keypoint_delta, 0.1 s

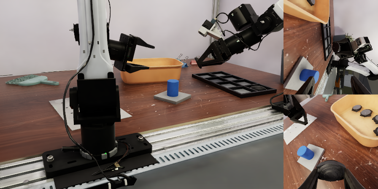R 196 172 851, -86 50 5, 24 32 92, 40. L 16 143 798, 87 25 43, 25 -97 6, 59. Camera 266, 0 32 95, 100 0 0

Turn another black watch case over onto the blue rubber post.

R470484504492457479464439472 L524487500487442507519456515
